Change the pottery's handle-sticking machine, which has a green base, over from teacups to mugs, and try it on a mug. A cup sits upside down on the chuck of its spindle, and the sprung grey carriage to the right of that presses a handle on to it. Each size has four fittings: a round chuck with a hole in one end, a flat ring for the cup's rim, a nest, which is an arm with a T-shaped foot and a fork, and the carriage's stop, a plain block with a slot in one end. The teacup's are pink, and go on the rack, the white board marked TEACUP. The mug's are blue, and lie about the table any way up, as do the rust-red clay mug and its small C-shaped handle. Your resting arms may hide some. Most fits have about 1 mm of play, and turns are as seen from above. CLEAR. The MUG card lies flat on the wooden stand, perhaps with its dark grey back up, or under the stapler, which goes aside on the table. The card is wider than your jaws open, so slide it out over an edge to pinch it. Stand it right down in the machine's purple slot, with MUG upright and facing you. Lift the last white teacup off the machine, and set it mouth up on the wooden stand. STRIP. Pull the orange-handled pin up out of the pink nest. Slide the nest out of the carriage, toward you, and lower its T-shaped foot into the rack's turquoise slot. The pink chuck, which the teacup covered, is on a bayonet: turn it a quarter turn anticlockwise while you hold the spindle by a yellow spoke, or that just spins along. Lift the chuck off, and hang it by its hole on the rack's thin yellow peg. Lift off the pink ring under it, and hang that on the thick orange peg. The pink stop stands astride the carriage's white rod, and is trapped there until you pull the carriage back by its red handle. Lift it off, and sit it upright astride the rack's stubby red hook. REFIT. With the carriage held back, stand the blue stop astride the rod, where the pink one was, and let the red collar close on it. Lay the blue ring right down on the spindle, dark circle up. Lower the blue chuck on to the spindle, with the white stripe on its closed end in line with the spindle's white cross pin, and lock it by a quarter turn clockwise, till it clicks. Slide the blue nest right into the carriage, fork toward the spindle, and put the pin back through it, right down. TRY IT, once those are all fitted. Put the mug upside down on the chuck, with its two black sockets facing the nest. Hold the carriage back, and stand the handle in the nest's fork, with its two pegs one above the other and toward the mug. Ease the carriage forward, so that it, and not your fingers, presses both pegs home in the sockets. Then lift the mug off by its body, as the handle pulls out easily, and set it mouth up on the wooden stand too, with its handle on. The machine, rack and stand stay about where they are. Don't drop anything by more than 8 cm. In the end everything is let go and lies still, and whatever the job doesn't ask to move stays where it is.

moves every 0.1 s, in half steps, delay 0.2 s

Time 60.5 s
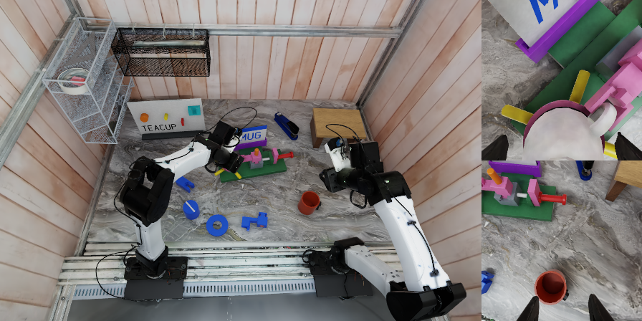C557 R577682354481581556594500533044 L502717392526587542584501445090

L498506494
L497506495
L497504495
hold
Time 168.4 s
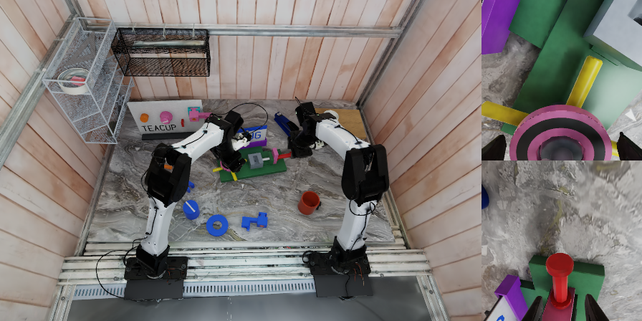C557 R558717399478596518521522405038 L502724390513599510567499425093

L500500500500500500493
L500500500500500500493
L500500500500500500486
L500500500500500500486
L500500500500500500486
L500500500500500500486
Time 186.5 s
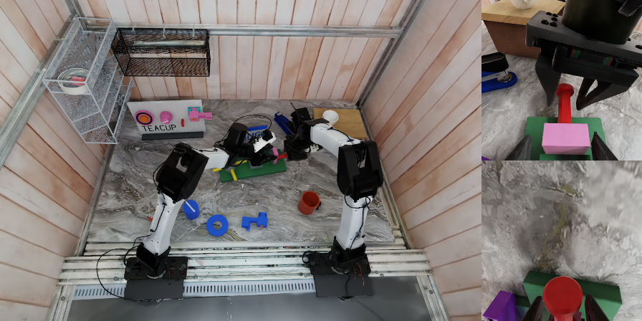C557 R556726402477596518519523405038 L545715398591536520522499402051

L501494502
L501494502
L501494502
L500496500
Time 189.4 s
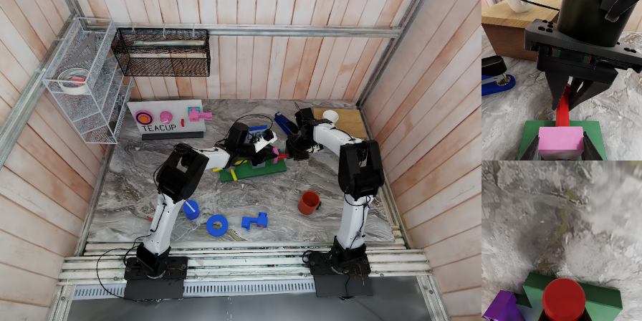C557 R557726402471594517520524405017 L546715398591536519521500402034

R563500511502504489490
R565500512502504489490
R563500511502504489490
R557500510502504489490
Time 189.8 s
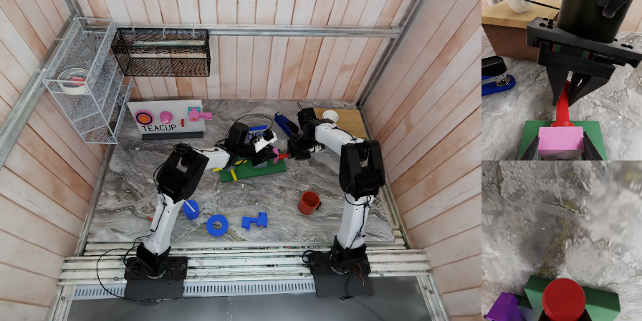C557 R559726402471594517520524405017 L546715398591536519521500402034

R554500510502504489490
R552500509502504489490
R552500509502504489490
R552500509502504489490
R552500509502504489490
R552500509502504489490
R552500509502504489490
R552500509502504489490 L498490497497500502490
R552500509502504489490 L497480495493500504490
R552500509502504489490 L497462495495500503490
R552500509502504489490 L498442497
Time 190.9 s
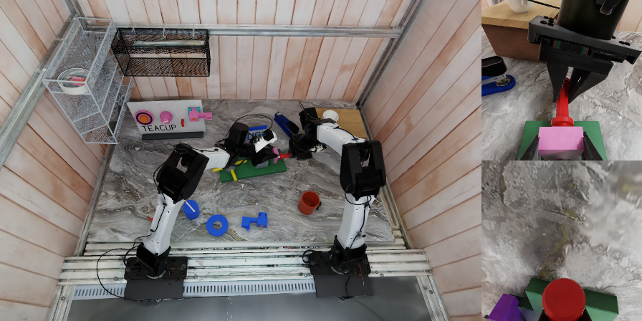C557 R560726403471594517520524405017 L546715398591536519521500402034

R552500509502504489490 L498424497500500500490
R552500509502504489490 L502408499505500497490
R552500509502504489490 L501416497507500496490
R552500509502504489490 L501432497507500496490
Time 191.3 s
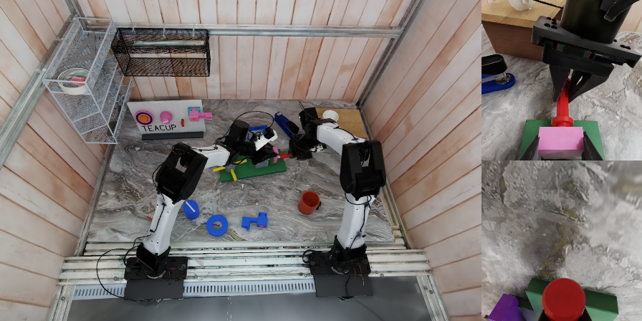C557 R560726403471594517520524405017 L546711398591538518521497402034

R542500509502506489490 L502454492
R532500508502506489490 L505470485
R522500505502506489490 L506470484
R515500505502506489490 L506472484
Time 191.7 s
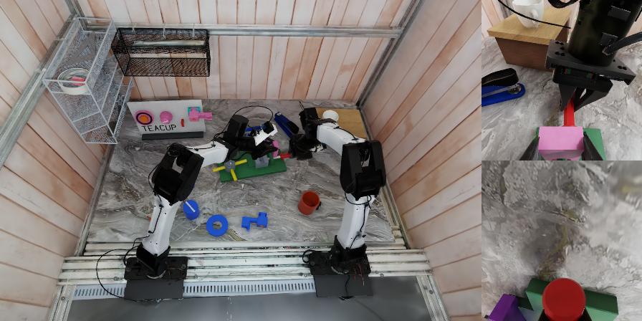C557 R560726403471594517520524405017 L545706400591536521523500403034

R508500502502506489490 L506472484
R506500501502508489490 L504476488
R514500503502508489490 L504484492
R517500503502506489490 L502498496
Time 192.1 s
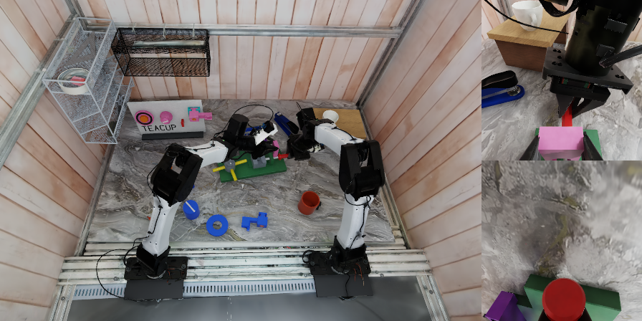C557 R557726402471594517520524405017 L545704399591536521522500403034

R517500503502506489490 L503506498
R517500503502506489490 L503506498
R514500503502506489490 L503506498
R513500501502504489490 L503506498
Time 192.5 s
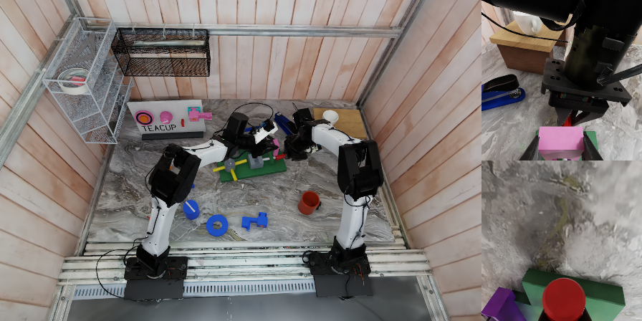C557 R554726402471594517520524405017 L545702399591536521522500403034

R510500501502504489490 L503506498
R510500501502504489490 L503504498
R514500503502504489490 L503504498
R515500505502506489490 L503506498
R515500505502506489490 L503506501
R515500505502506489490 L501504502
R516500502502506489490 L501504502
R515500505502506489490 L501504502
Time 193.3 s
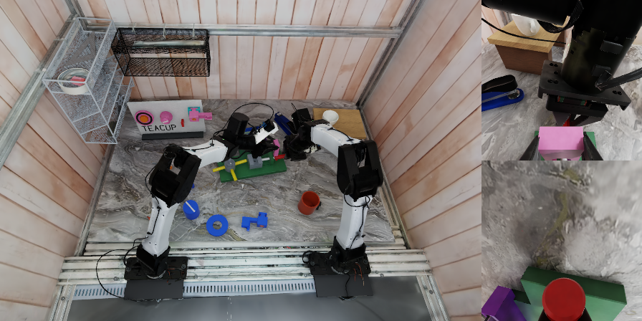C557 R554726401471594517520524405017 L546702398591535520522500402034

R515500505502506489490 L501506502
R515500505502506489490 L501506502
R517500503502506489490 L501506502
R517500503502506489490 L500506500
R514500503502506489490 L500506500
R515500505502506489490 L500504500
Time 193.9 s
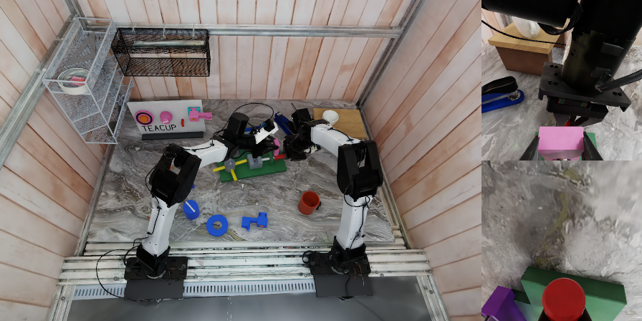C557 R554726401471594517520524405017 L546702399591535520522500402034

R517500503502506489490 L498504501
R515500505502506489490
R515500505502506489490
R517500503502506489490
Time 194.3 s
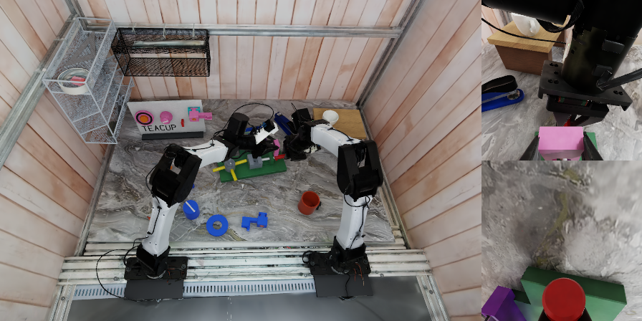C557 R554726401471594517520524405017 L546702399591535520522500402034

R517500503502506489490
R517500503502506489516
R515500505502506489516
R517500503502504489513
R507496503503500493500
R498494501
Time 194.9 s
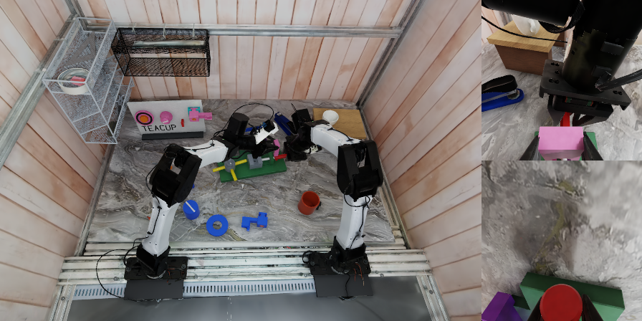C557 R556727402475595518518523404031 L546702399591535520522500402034

R494494499
R498476487497496502500 L496486498497500502490
R505458475493496500500 L494470494495500503490
R508438480497498502500 L468442499497494502490
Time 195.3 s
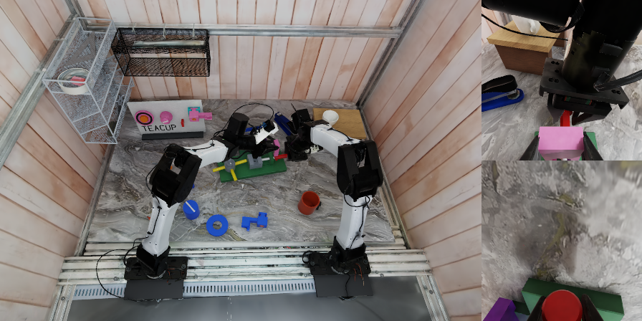C557 R557727402477596519519523405031 L546702399591536520522500402034

R510420486502498503500 L443418501500490500490
R508428487 L398408505503482498490
R506446491 L361408507505474497490
R502464499 L338434501502468499490
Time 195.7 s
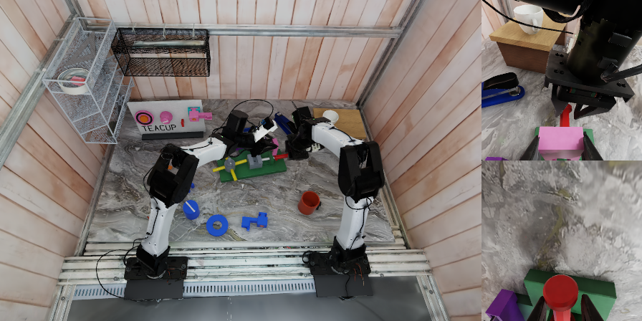C557 R558721400478596518519522404031 L541696400590537523525498403034

R501474502 L335458493498464501490
R499474503505496504500 L337478485495462503490
R499474506505498504500 L339484484495458503490
R498474508505498504500 L335488489497450502490
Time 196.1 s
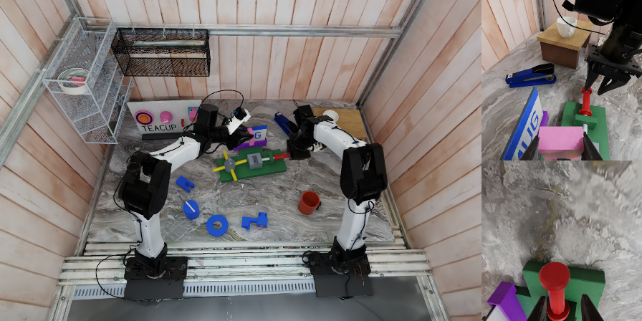C557 R558720399478596517519521404031 L517688402586536537540499408034

R498478508505498504500 L330494492497444502490
R499486506 L326498502495434503490
L323498511497426502490
L321494529498416501490
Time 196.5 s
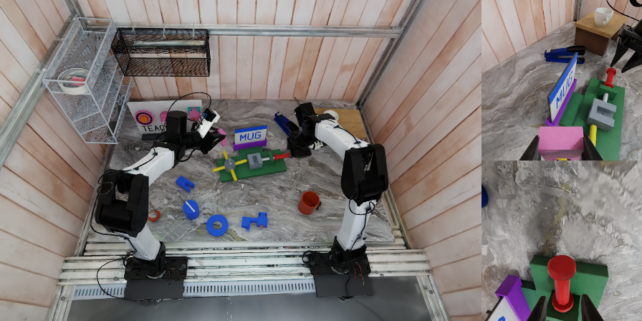C557 R558717400476595519520524405031 L488688401571539558564497424034

R499504498 L316494544500408500490
R499504498 L331486571502404499490
R501504497 L342478587505400497490
R502504499 L388474607510410493490
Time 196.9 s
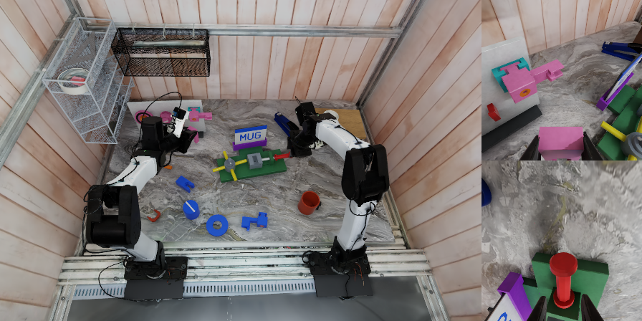C557 R558716400476595519520524405031 L464689407546542579587497451034

R501504497 L421468624514420493490
R501504497 L467472610517440493490
R499504498 L498474592519456492490
R499504498 L500498555514470496490
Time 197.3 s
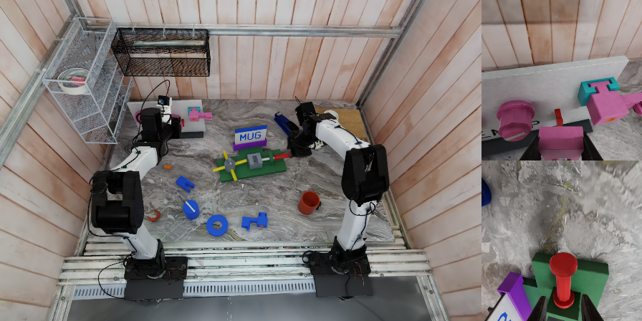C557 R558716400476595519520524405031 L449689427510540591599496490034

R502504499 L491518530508478497490
L482514512504484499490
R499504498 L482502505504486499490
L484492501506488498490
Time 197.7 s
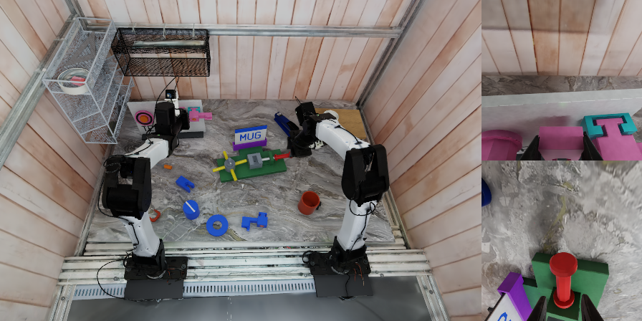C557 R558716400476595519520524405031 L452692434504539592600495498034

L484488501507490500490
R502504499 L486490500506492498490
R502504499 L487492499504492499490
L489496498503492501490
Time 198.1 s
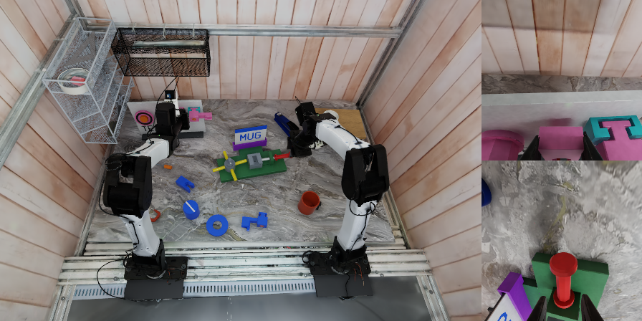C557 R558716400476595519520524405031 L451692435503538593600494499034

L491500497
L495502496
L498502497
hold
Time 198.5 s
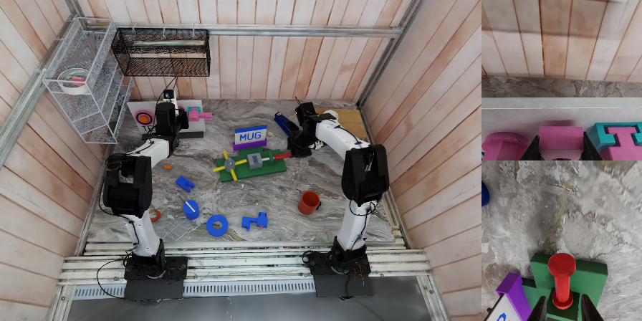C557 R558717400476595519520524405031 L449691435499536593600495503034

hold
L502496499
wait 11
L499502498
L496508501499500498490
L497512502
L498514504
L498520504
L499524506
L497522507
L497520507
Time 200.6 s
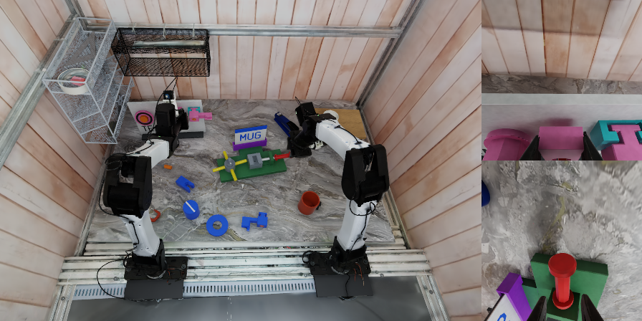C557 R558717400476595519520524405031 L449692435499536593600495504034

L497520507
L497522507
L497522507
L497522507
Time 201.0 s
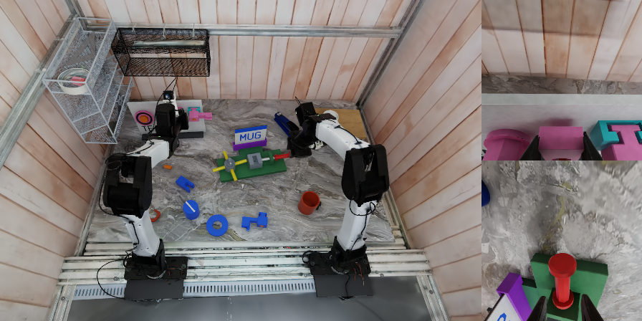C557 R558717400476595519520524405031 L449692435499536593600495504034

L499524506
L498522504
L498512501
hold
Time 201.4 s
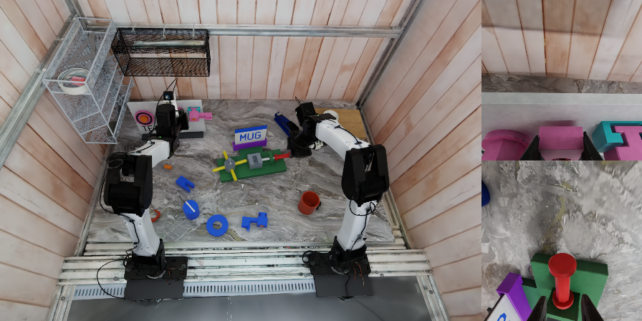C557 R558717400476595519520524405031 L449694435498536593600494504034

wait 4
L504502499
L507506500
L506510501
L507514503
L503520505
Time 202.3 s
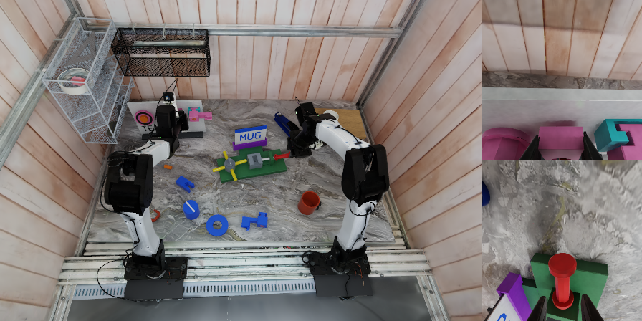C557 R558717400476595519520524405031 L449694435498536593600494504034

L504522507
L503520505
L502524503
L502522503
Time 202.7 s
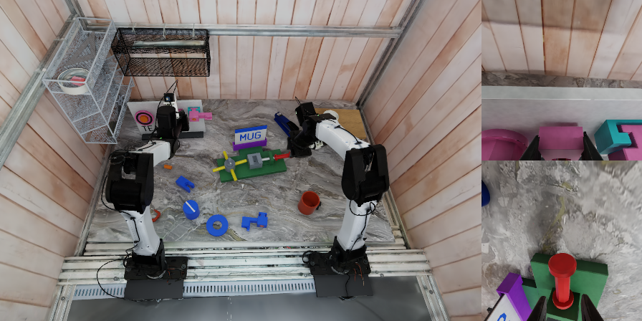C557 R558717400476595519520524405031 L449697436499536593600494503034

L503520505
L502524503
L503524501
L503524501
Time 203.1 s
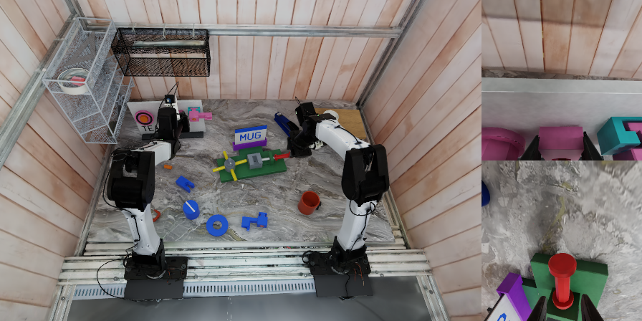C557 R558717400476595519520524405031 L449699437499536593600493503034

L503516501
L501510502
L500506500
L500506500
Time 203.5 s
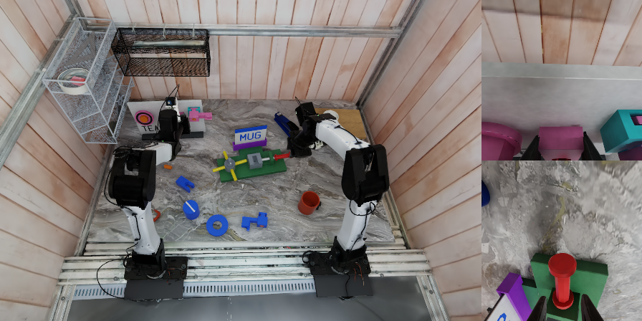C557 R558717400476595519520524405031 L449701437500536593600493503034

L500506500
L500506500
L500506500
L500506500
L500506500
L499504498
hold
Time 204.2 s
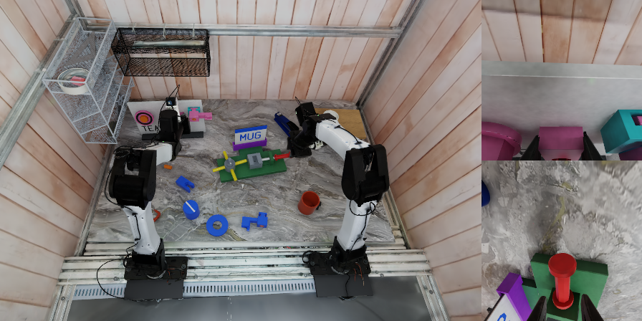C557 R558717400476595519520524405031 L449702437499536593600493504034

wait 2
L499502498500502500514
L499502498500502500512
L499502498500502500511
hold
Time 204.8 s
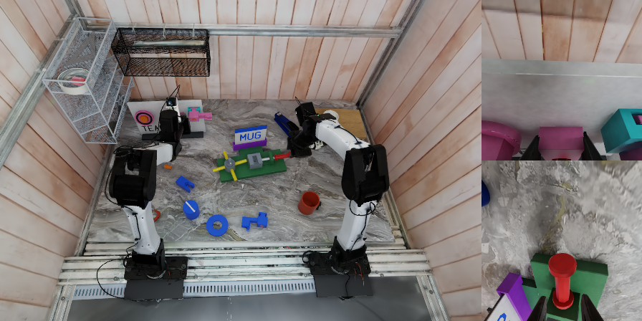C557 R558717400476595519520524405031 L449702437499536593600494504039

L503498501
L504496502
L502494482499502498500
L501490461497500499500
L500494428489498495500
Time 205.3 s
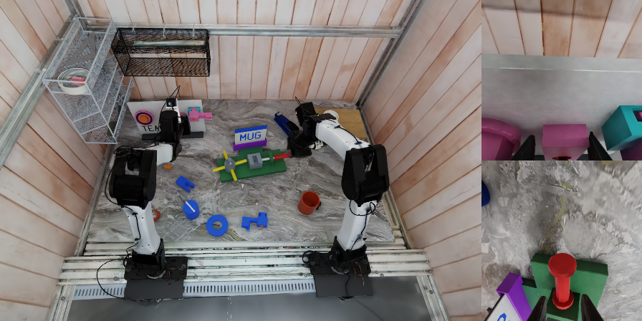C557 R558717400476595519520524405031 L449703437499536593600494504045

L502480408486496490500
L506492410473492477500
L513522417457486468500
L514562416438478460500
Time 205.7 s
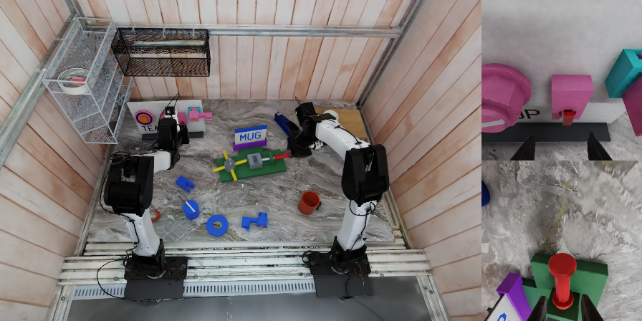C557 R558717400476595519520524405031 L449706426499544590600493505045

L517590405420470455500
L516572394413460452506
L515548385412450453506
L515530366408442458507
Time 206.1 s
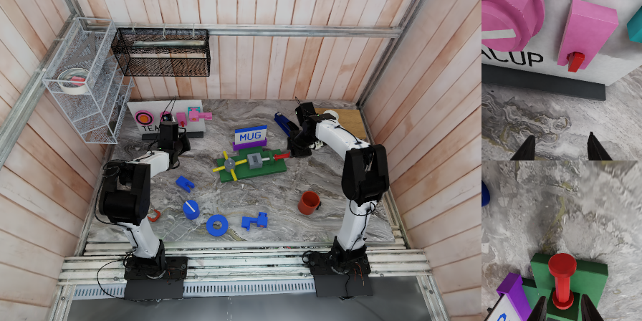C557 R558717400476595519520524405031 L450715415500567574596480519046

L510524345404436463500
L507514340406434471500
L504510339412434479500
L504516354422442487500
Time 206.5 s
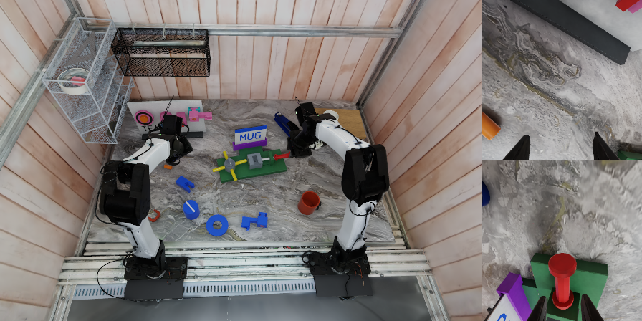C557 R558717400476595519520524405031 L452718400501592540580475554053

L504524368431448493500
L500532390443462497500
L498532410455472501500
L499518436469482501500
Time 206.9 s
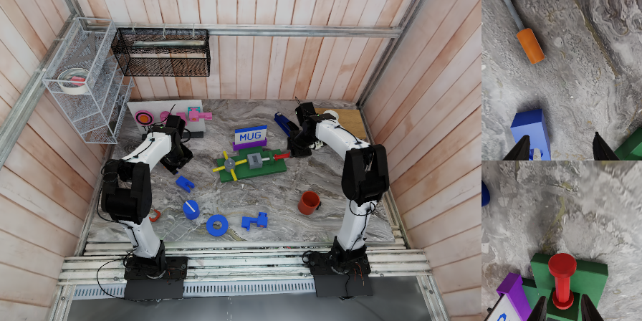C557 R558717400476595519520524405031 L452723384501599511563491577053

L498510449478488503500
L499504458481492503500
L496502462482492502500
L497502463482494502500
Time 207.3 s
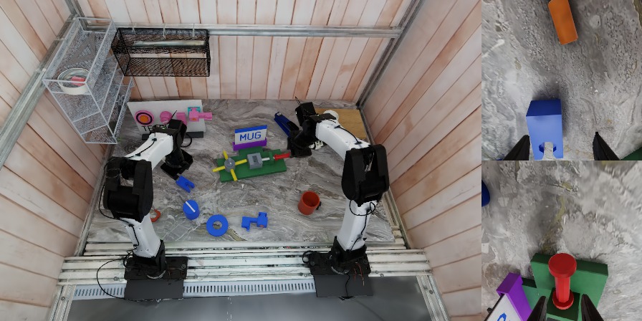C557 R558717400476595519520524405031 L452725381501600506559495581053

L496502464482494502500
L496500469485496503500
L499498477489498502500
L500496486494498502500
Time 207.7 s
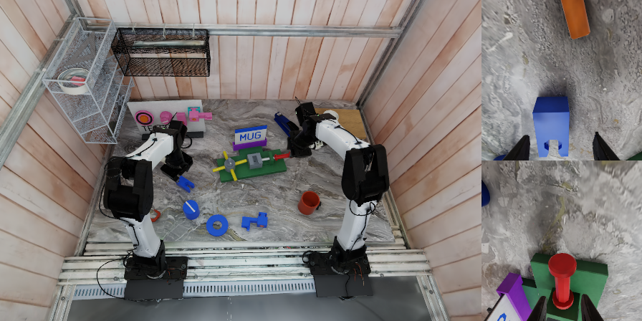C557 R558717400476595519520524405031 L451725378500600502558499582053

L499496496
L498496501
L499496506
L500496507
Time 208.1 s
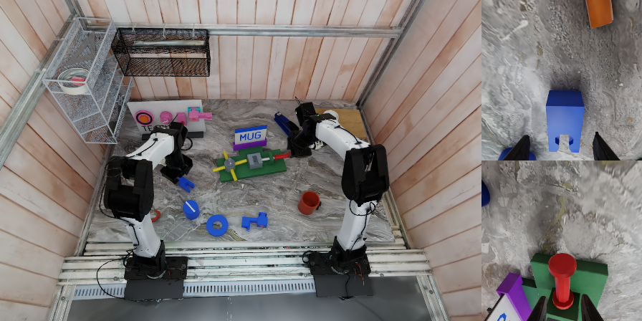C557 R558717400476595519520524405031 L451726375499600497557503582053

L500496507
L499498506
L499500503
L499500503
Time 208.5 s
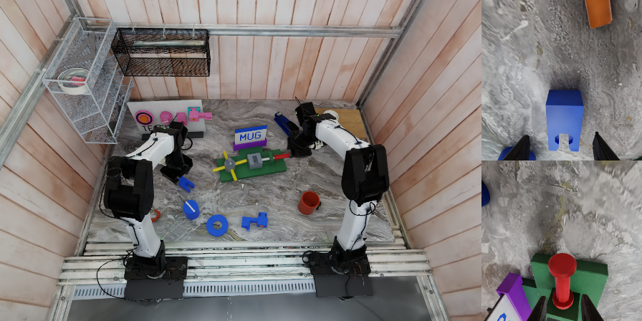C557 R558717400476595519520524405031 L451725376499600497557503582053

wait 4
L499516503
L499530503
L500532500
L498540494
L498540494
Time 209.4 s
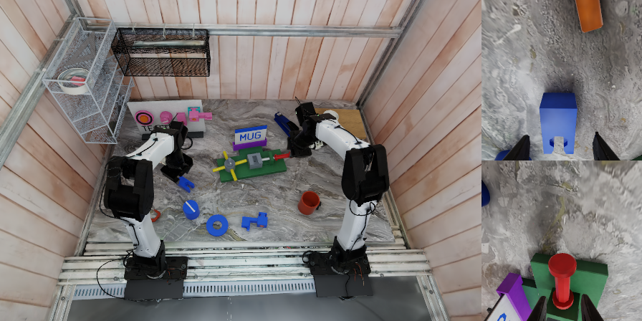C557 R558717400476595519520524405031 L452726377500600499557501582053

L498538494
L499530491
L499526491
L499526491
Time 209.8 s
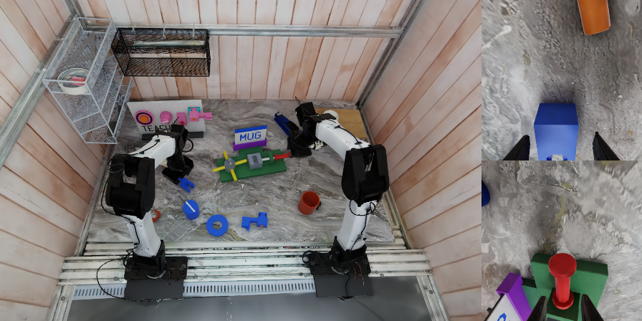C557 R558717400476595519520524405031 L452730377500600499557501582053

L498528489
L497530488
L498530487
L498524489
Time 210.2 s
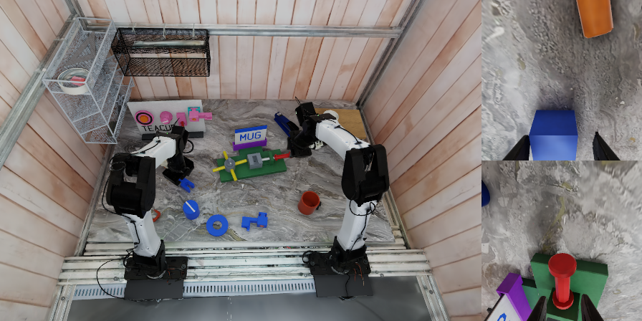C557 R558717400476595519520524405031 L452732378500600500557500582053

L498518489
L498514489
L498514487
L498514487
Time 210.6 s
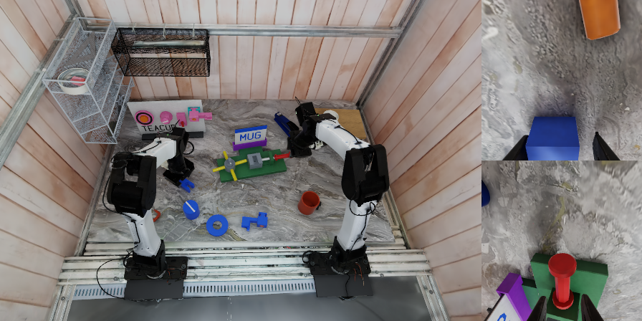C557 R558717400476595519520524405031 L452734378500600500557500582053

L498514487
L498510489
L499506491
L499502496
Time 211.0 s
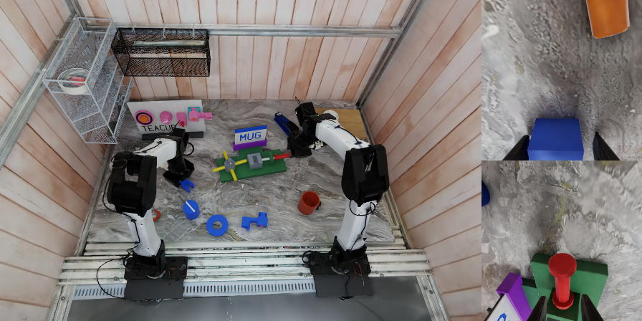C557 R558717400476595519520524405031 L452735377500600499557501582053

hold
hold
hold
L500500500502500499460
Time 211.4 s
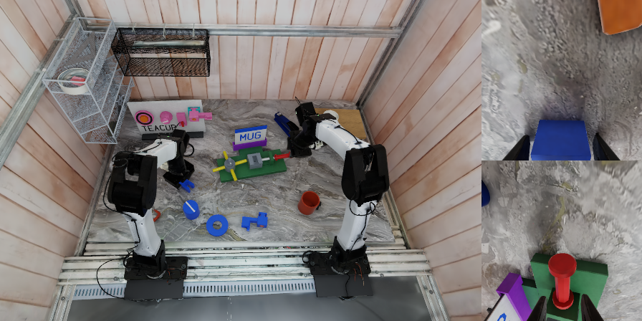C557 R558717400476595519520524405031 L452736376500600498557502582053

L500500500502500499460
L500498500502500499465
L500498500502500499468
L500498500502500499468
